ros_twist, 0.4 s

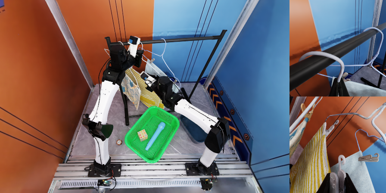R 450 31 384, 88 47 -3, 38 -68 63, 21. L 495 66 523, 81 -59 -1, -59 -80 -10, 3. Camera -129 54 877, 64 -1 -77, -1 -100 0

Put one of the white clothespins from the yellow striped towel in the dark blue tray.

right_twist: {linear: {x: -0.001, y: -0.001, z: -0.001}, angular: {x: 0.00, y: 0.00, z: 0.00}}
right_gripper: {position: 0.009}
left_twist: {linear: {x: 0.001, y: -0.001, z: 0.000}, angular: {x: 0.00, y: 0.00, z: 0.00}}
left_gripper: {position: 0.000}
